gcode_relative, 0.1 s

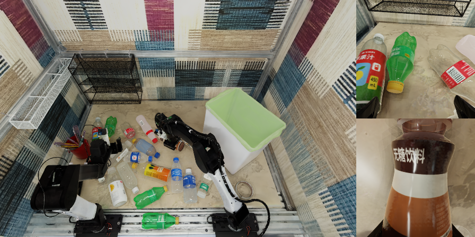R 394 -33 24, 12 -10 -99, 87 -47 16, 59. L 392 321 76, 89 8 -44, 10 -99 2, 93. Camera -107 -49 914, 61 -1 -79, -1 -100 0

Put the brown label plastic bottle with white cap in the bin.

T1 G91 G1 X-2.2 Y0.1 Z2.9 A0.0 B0.8 C0.0 S30.2
